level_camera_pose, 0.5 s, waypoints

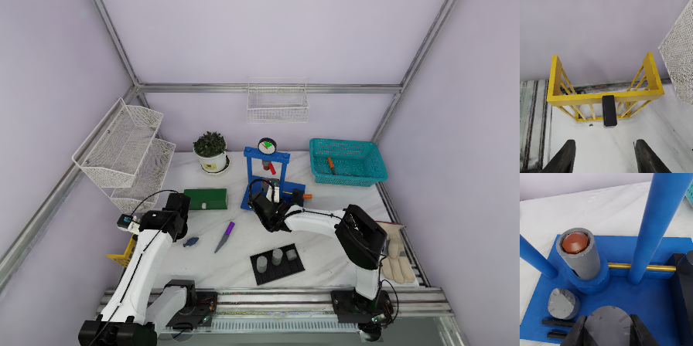R 52 767 485, 7 57 82, 99 6 -12, 36. L -370 672 277, -76 63 13, 13 -5 99, 49. Camera 869, 0 77 63, 100 0 0
R513692371507557582599506488036 L408668319424563513513495599049

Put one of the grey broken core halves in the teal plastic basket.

R525678365511559580598505483030 L409664321425558532537496593050
